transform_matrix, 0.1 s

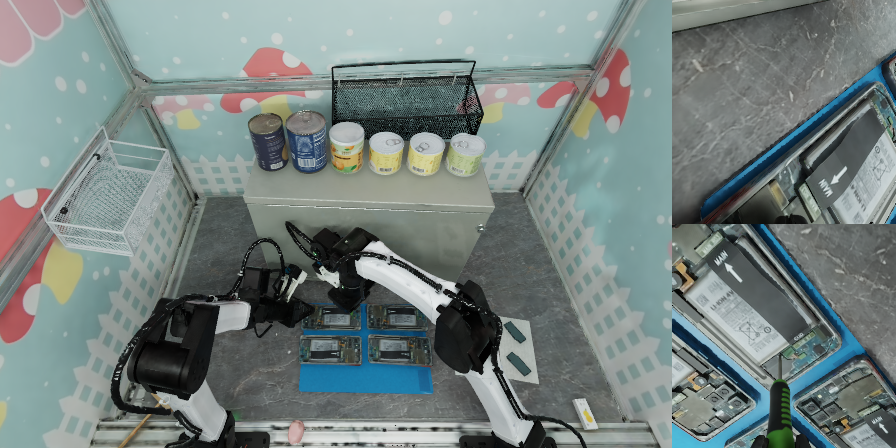R 302 24 98, 0 0 -100, 75 -66 0, 12. L 320 137 25, 27 -73 -63, -53 -66 53, 0. Camera -91 35 908, 62 3 -78, 2 -100 -3
right matrix: 0.660 0.751 0.001 0.302 0.751 -0.660 -0.002 0.024 -0.001 0.002 -1.000 0.098; gripper: 0.012
left matrix: 0.803 -0.531 0.272 0.320 -0.189 -0.659 -0.728 0.137 0.565 0.533 -0.629 0.025; gripper: 0.000

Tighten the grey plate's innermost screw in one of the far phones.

right matrix: 0.673 0.740 0.005 0.298 0.740 -0.673 0.007 0.023 0.008 -0.001 -1.000 0.102; gripper: 0.011
left matrix: 0.808 -0.526 0.267 0.319 -0.196 -0.667 -0.719 0.137 0.556 0.528 -0.642 0.030
